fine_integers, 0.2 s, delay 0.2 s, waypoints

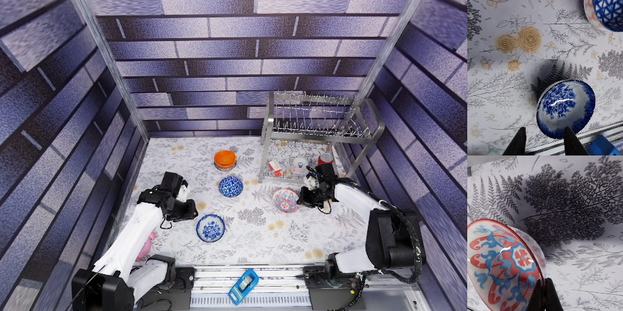R 275 -233 69, 21 38 -90, -15 -90 -41, 4. L 197 223 131, 21 -30 -93, 0 -95 31, 37. Camera -130 56 884, 64 0 -77, -1 -100 -1
27507,-23275,6900,-27103,2601,-2433,350,19670,22252,13052,28127,435,2926,3718

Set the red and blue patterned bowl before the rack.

28565,-22886,6323,-26630,2210,-3170,0,17308,22875,11912,27976,-653,2311,3800
